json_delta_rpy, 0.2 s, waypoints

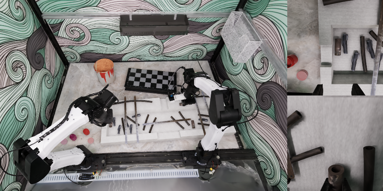R 313 -253 71, -2 8 -100, 100 7 -1, 14. L 183 198 156, 28 1 -96, 5 -100 0, 36. Camera -180 21 918, 55 -3 -83, -4 -100 1

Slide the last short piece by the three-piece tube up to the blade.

{"right": {"position": {"x": 4.7, "y": -26.9, "z": 10.9}, "rotation": {"roll": 0.0, "pitch": -1.3, "yaw": -0.3}, "grip": 0.00}, "left": {"position": {"x": 0.0, "y": -0.1, "z": 0.0}, "rotation": {"roll": -0.1, "pitch": 0.1, "yaw": 0.0}}}
